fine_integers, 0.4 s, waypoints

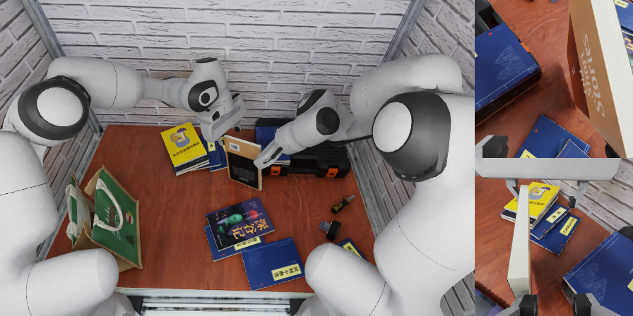R 472 -154 218, 38 40 -83, 78 -62 5, 26. L 567 -25 184, -20 -26 -94, -79 62 0, 76. Camera -115 -40 891, 63 -1 -78, 1 -100 3
47167,-15440,21782,-25401,-12460,-7990,2610,56658,-2473,18440,12408,-25493,2152,7646

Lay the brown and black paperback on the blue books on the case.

47937,-12870,19209,-24529,-12744,-7610,2671,54602,-3859,19756,12860,-24917,2427,7738
